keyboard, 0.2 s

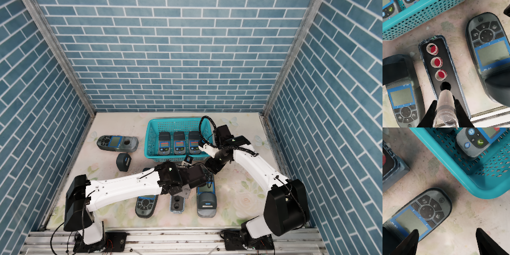R 111 759 421, -26 94 21, 64 1 77, 71. L -36 733 309, 3 91 41, 93 13 -35, 23. Camera 890, 1 76 64, 100 -1 0

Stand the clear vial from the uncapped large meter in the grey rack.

L> f6 w1 x10
